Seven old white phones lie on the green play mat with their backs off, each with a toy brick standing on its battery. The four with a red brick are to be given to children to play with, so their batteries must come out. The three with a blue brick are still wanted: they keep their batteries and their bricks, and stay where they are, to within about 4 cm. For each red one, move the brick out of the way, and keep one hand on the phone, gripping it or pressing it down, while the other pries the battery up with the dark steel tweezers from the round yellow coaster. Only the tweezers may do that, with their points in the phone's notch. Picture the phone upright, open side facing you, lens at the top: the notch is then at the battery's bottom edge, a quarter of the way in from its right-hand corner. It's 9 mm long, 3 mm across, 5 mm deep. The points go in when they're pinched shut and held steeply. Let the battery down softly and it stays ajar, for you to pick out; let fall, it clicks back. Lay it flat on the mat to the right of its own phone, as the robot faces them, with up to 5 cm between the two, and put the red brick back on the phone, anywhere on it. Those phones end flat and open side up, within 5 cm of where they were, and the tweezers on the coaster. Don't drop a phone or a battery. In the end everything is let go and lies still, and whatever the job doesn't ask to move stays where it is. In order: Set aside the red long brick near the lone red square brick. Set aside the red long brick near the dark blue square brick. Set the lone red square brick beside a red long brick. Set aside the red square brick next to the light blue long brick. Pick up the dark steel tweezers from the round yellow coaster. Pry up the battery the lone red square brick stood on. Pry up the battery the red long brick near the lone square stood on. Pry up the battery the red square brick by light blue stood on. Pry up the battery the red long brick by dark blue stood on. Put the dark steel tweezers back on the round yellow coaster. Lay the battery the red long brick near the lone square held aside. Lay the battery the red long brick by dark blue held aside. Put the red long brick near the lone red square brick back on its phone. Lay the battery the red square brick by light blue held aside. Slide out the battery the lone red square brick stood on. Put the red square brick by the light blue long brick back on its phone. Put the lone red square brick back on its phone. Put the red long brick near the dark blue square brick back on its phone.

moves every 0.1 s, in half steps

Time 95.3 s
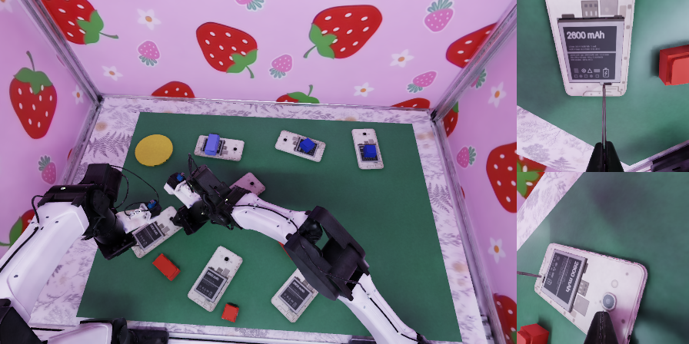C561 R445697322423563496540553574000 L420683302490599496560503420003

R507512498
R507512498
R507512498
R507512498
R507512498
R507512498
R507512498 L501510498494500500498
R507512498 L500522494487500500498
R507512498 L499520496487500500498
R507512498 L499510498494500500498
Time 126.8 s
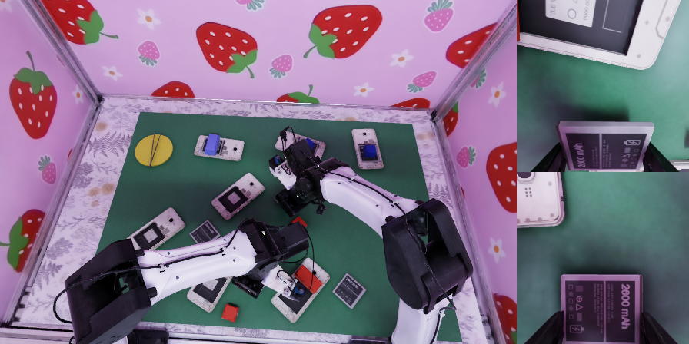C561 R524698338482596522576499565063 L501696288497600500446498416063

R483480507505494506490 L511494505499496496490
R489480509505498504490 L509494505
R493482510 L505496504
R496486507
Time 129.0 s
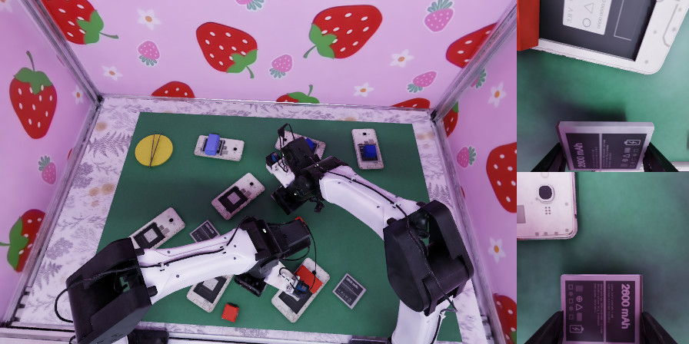C561 R522695340480595525575498567063 L502695288499600499448499415063

R502530501 L491536495
R504536495 L495532496499500502490
R507542490494500498490 L500522500
R508544486493500496490 L502520501
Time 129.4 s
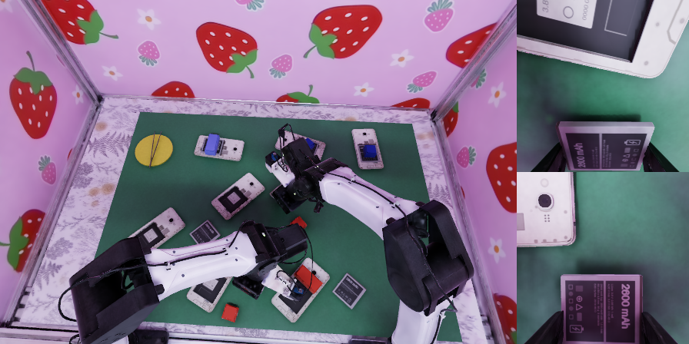C561 R521696340479594527575498567063 L500699288498600498448497415063

R508542488491500495514 L500516500502500501514
R508538488491500495506 L498514499502500501506
R512540483489500495517 L493510496499500504517
R516544475485500493510 L487508494498500506510
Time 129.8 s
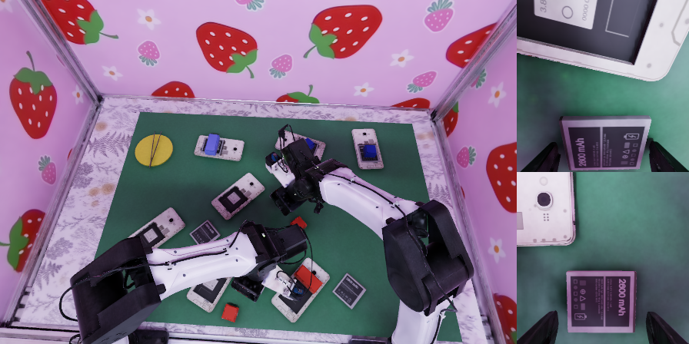C561 R521696340479594527575498567077 L500700288498600498448498415078

R517500470485500493507 L487472494498500506507
R521456466484500491500 L487434494
R531426447477504487500 L492404491502496501500
R536398436474510482500 L500384494504490493500
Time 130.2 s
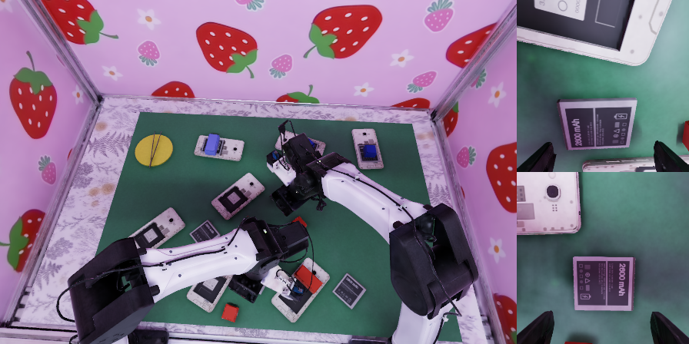C561 R522692338481595523575499567081 L499696287494600497448494415081

R545416405465514471475 L470400460506478493475
R556448375452516458475 L440426428506466495475
R552520376446514457486 L423460402503464497486
R549568392448512457500 L421482395503464497500
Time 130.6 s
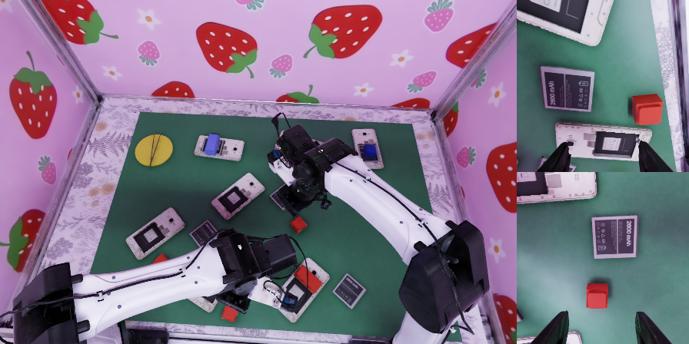C561 R525677327493599512577498563056 L491682276499600499459499409057

R540582429462508472500 L448506424504470495500
R530588455472504483500 L471524450505478491500
R524570468479502487500 L490534478504486495500
R515550484486502492500 L500536492503490497500
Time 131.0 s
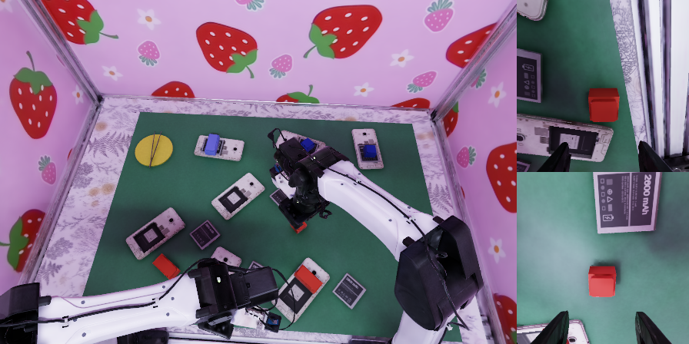C561 R528684321499600503578499562056 L484686267498600498468498405056

R512538489489502495500 L509518498504494495500
R515536486488502492500 L510512501
R515538484486502492500 L506508500
R516536482486502492500 L504506499
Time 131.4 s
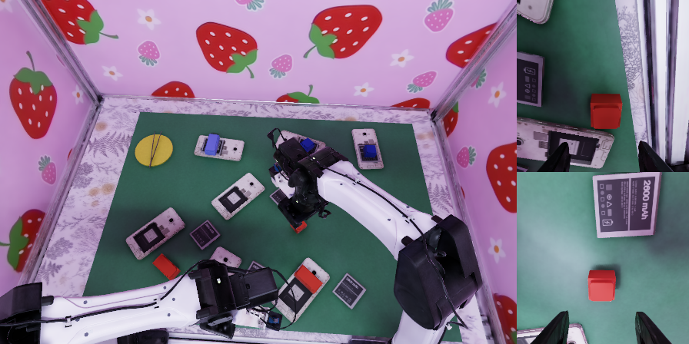C561 R527684322499600504578499562056 L484687267499600499470499405056

R516534482486502492500 L502506499
R511522484489502495500 L502506499
R507508490495502496500 L501504498
R506500495 L502502501
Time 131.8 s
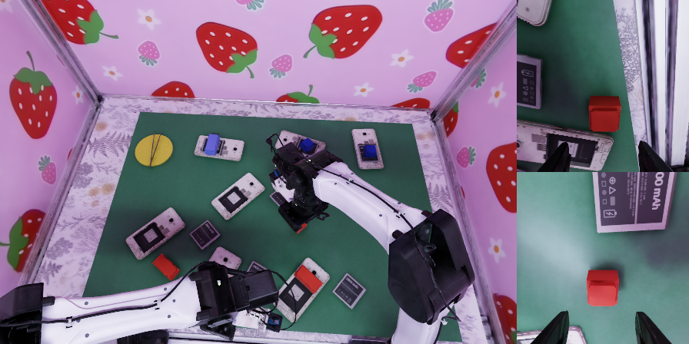C561 R528689320502600499578499562056 L485688267500600499470499405056

R505498497
R502496499
hold
hold
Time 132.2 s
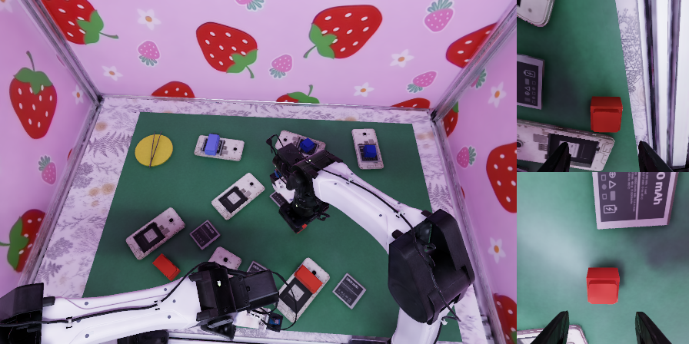C561 R529689319502600498578499562056 L485688267500600500470500405056

hold
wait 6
L508524500501502498500
L516548501502504492500
L508562500501504496500
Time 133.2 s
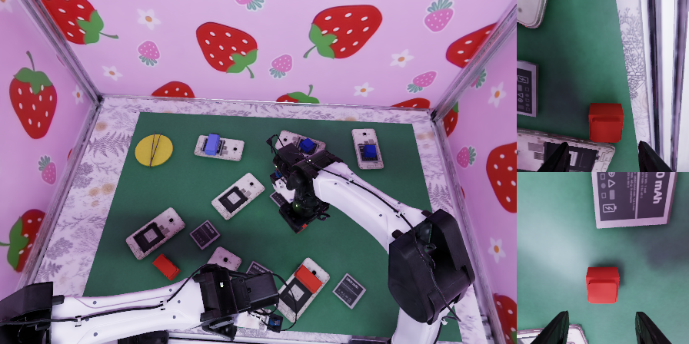C561 R529689319502600498579499562056 L485692267499600500469500405056

L504558501
L506538502501502496500
L504524501501502498500
L503512503501502498460
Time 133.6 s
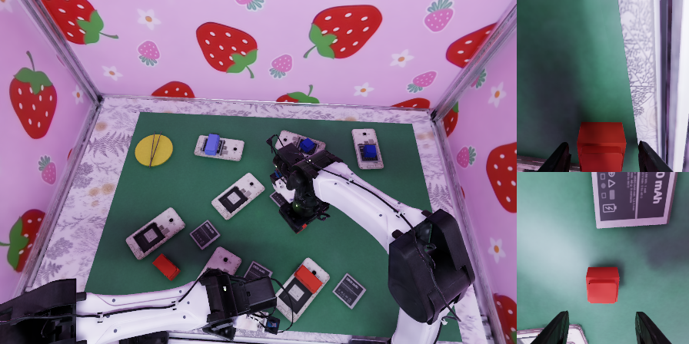C561 R529689319502600498579499562056 L484699266498600500469499405047

L503508503501502498460
R492498512505500504500 L494504500499502502473
R485498523510500507500 L485504495498502506480
R480494532522502517500 L487472500499504504480
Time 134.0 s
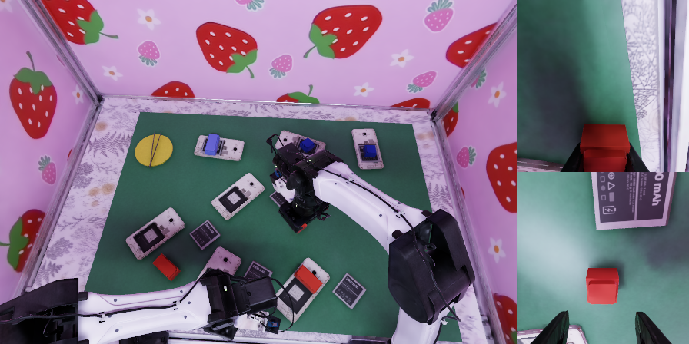C561 R528689320501600500579499562056 L484699266499600500469500405031

R478490537536504527500 L490438505499506502480
R487504523536504527500 L492428539501510498490
R492516512530504526500 L507426575503514489490
R491544508514502515500 L494456611502510492490
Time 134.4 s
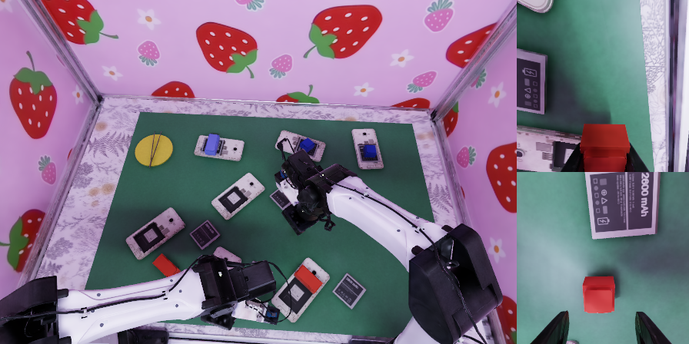C561 R529690321493599512580499560056 L484692273499600500468500405031

R496570501502502507500 L482482624501508498490
R496562499498502501500 L487502613501508498490
R498558493 L500512596504508495490
R497542495496500501460 L504522556504508495490
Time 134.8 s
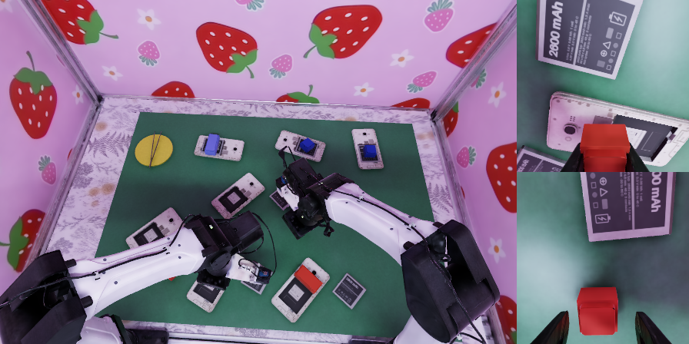C561 R529696320492599512580499559047 L479693290498600500471499404031

R497530497498500501460 L503528526501508496490
R500526492494500498473 L502526509501506498490
R505528485490500497480 L492528500
R502488486492500498480 L494520498498504501514
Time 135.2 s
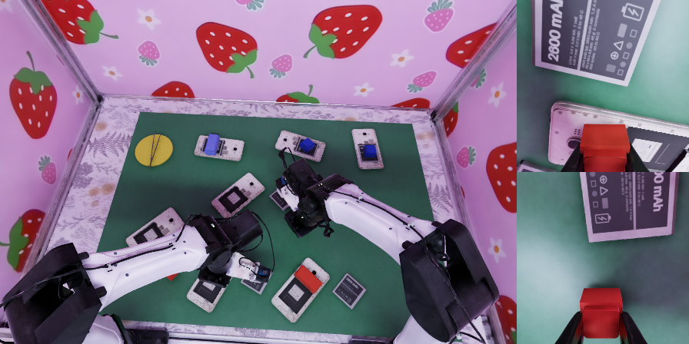C561 R529697320492599512580499559030 L479697291499600500469499405031

R499446489496502501480 L498510501498504499506
R472450510495502496490 L492506498497504503521
R442464533495500494490 L484504491494502505513
R414492551494500492490 L486464492495498503509
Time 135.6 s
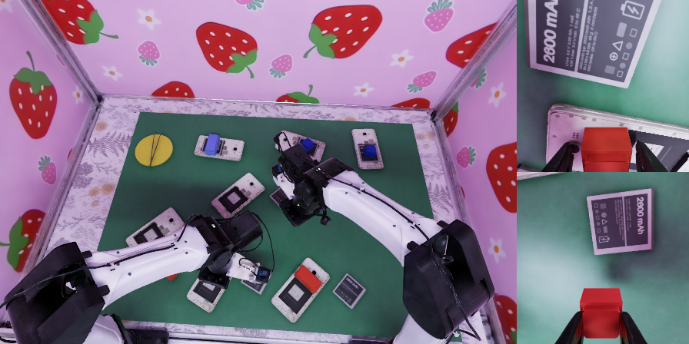C561 R524687326491599513581500558031 L479698291498600499469499405052

R398528549487498488490 L488426492497496503500
R394542547485500487490 L487404500501470498500
R393534556489500488490 L489392509507444492500
R403528559495500494490 L465424504504406495500
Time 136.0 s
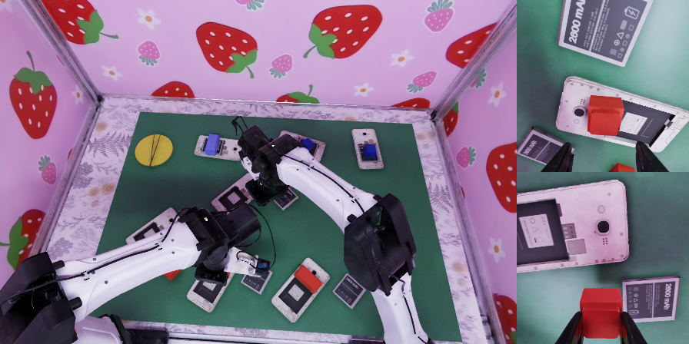C561 R504689339492599511580500560031 L478687291499600500483500402052

R412532555501500498490 L443456495498380499500
R448554528499500496490 L435474495498364501500
R472572510497500495490 L435480493498360501500
R495574490492500491490 L437480494498358499500
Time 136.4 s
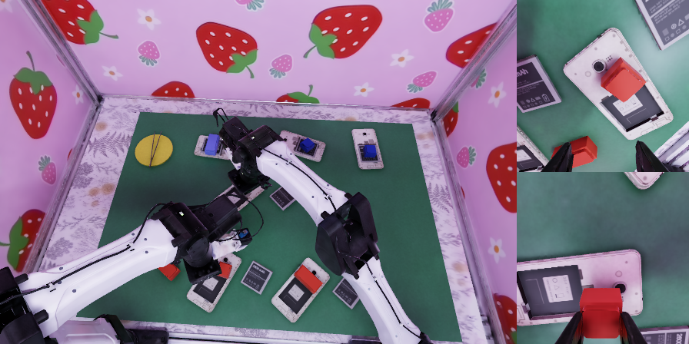C561 R495692346490599514581500559031 L469683291498600499544500410052

R500564487494500492490 L440480499501358498500
R497554491495498494514 L440484499501358498500
R496548493497498495506 L442486497501358498500
R497540491497498495520 L442488497501358498500
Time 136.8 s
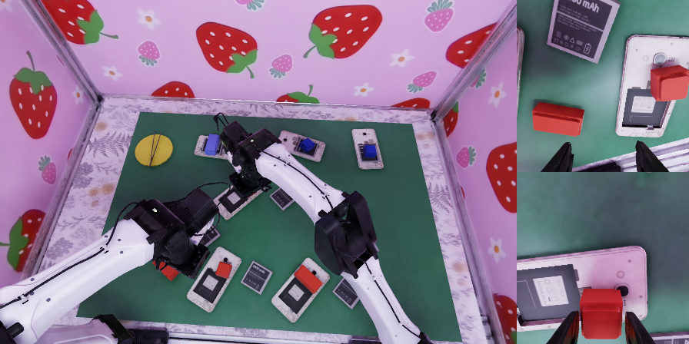C561 R495695345492599512581500559040 L461682291499600499587501451052

R502540486494498492512 L444490498501358498500
R506514481492498491509 L444494500501358498500
R506486479492498491500 L444496498501358498500
R503430482499498498540 L448500505504362495500
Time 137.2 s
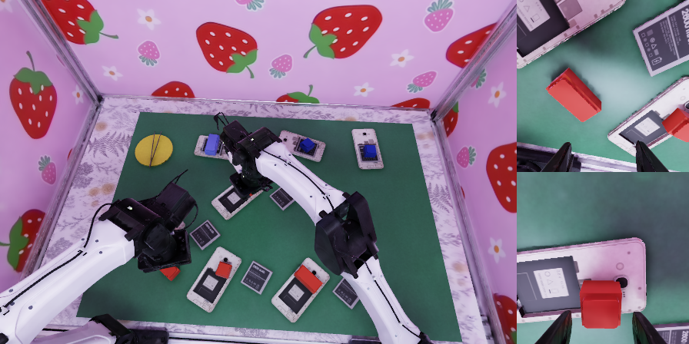C561 R496694344493599510581499559052 L453681292500600499598500519052

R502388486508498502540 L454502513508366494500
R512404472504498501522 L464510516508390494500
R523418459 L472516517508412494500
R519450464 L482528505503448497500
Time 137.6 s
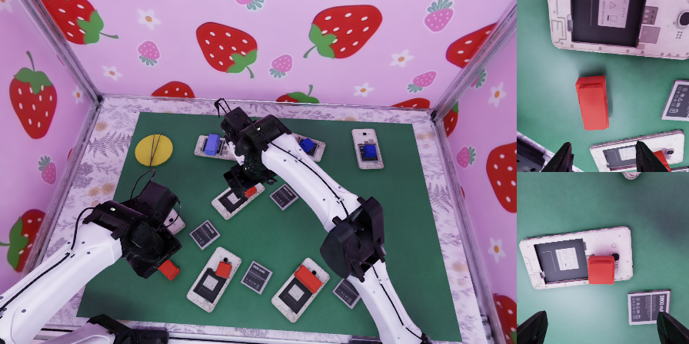C561 R498679342491599512581500559092 L446684293501600500570499572052

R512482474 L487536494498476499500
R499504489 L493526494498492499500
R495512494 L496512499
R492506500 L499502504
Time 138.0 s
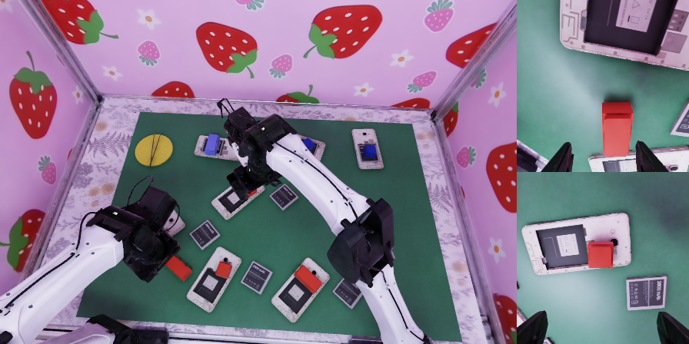C561 R500677339492599511581500559092 L446688292501600499565500576052

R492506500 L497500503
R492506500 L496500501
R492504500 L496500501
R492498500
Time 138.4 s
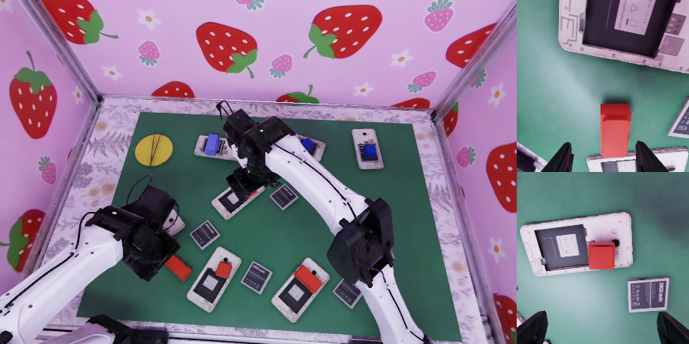C561 R499678339492599511580499560092 L445688293501600500565499576052

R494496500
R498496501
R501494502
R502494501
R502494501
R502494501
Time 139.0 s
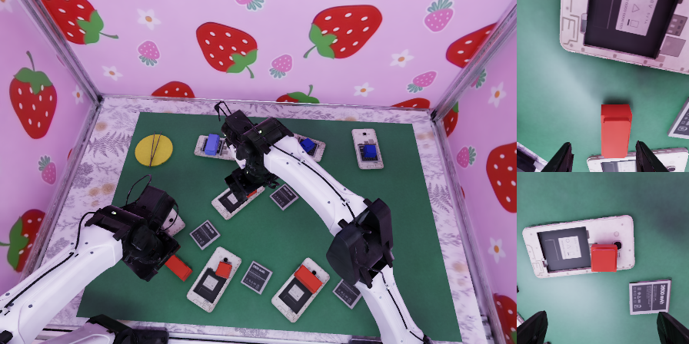C561 R499679339492599512580499560092 L445688293501600500564500576052

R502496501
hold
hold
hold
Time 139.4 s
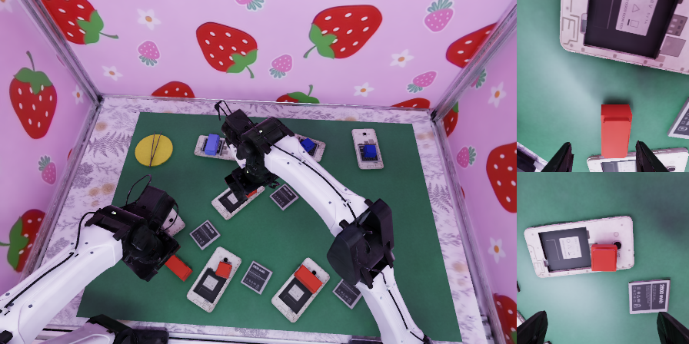C561 R499678339492599513580499560092 L445688293501600500564500577052

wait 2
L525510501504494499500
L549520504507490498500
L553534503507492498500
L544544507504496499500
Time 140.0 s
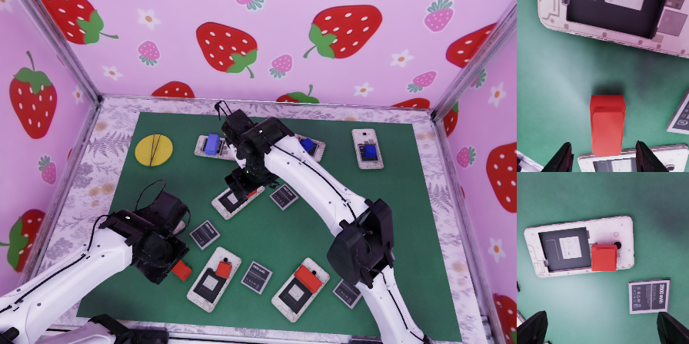C561 R499678339492599513580499560092 L451691292502600500564499577052

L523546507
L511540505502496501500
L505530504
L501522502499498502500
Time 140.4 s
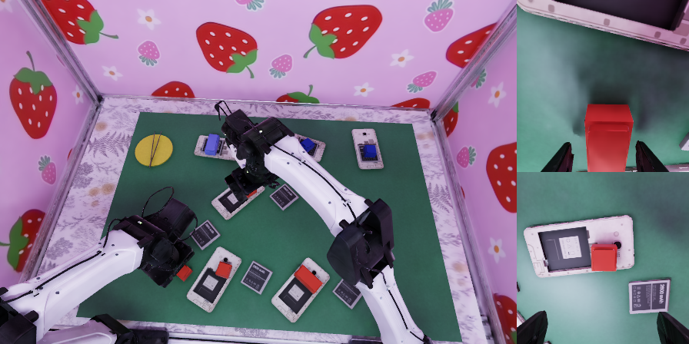C561 R499678339492599513580499560092 L452697291501600499563500578052

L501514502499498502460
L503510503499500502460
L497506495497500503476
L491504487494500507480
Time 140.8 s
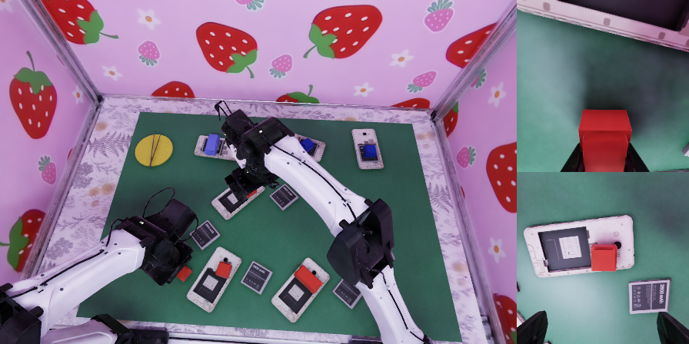C561 R499678339492599513580499560092 L452698291501600499562500578031

L491472495497506503480
L493440504499512502480
L482436547502522501490
L473442588505530497490
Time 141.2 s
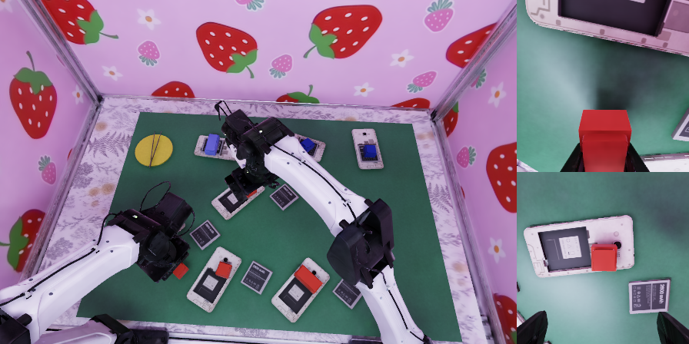C561 R499678339492599513580499560092 L450692294501600499565500576031

L454470626504534499490
L445492642504538501490
L452504632506536500490
L462506618511530499490
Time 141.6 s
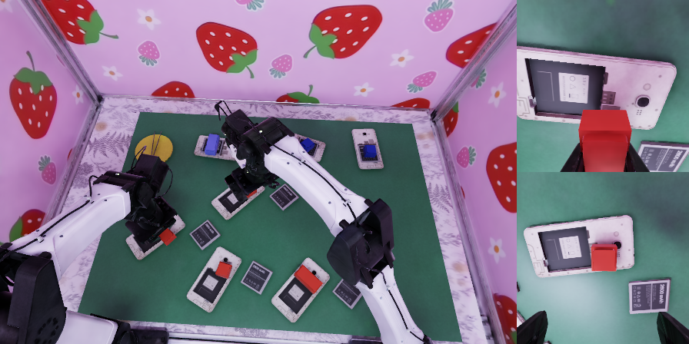C561 R499678339492599513580499560092 L441691312501600499571500571031

L479520569506522500490
L492534535502514501490
L499536510498510499490
L500534500498506501490
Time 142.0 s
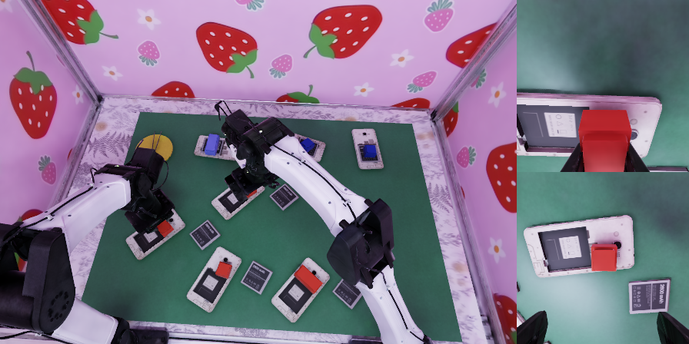C561 R499678339492599513580499560092 L438696319501600499575500566031

L502524499498506501514
L503516503500504500506
L502510501498504501520
L500508492496504501512
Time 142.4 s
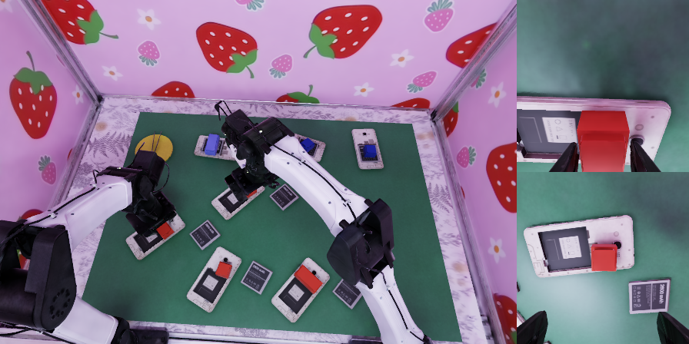C561 R499678339492599513580499560092 L438697318501600499576500565043

L499474489496504501509
L498442487496504501500
L499410483498504501540
L500388487504504499540
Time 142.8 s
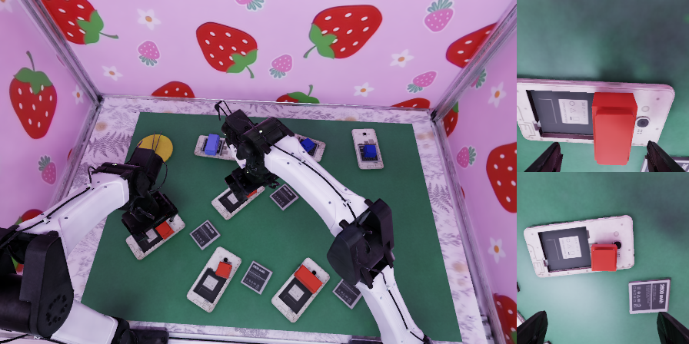C561 R499678339492599513580499560092 L438690316500600496576502565081

L498394479506504500522
L495414467504504499500
L498448470
L501470482
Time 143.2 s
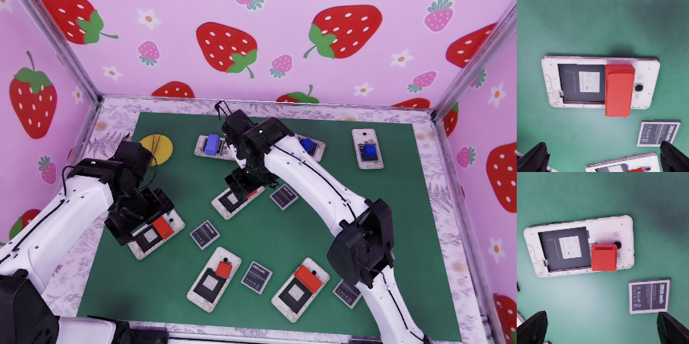C561 R499678339492599513580499560092 L437679312501600499576500565092

L504484495
L504488501
L503488505
L502488507
L502488507
L504488507
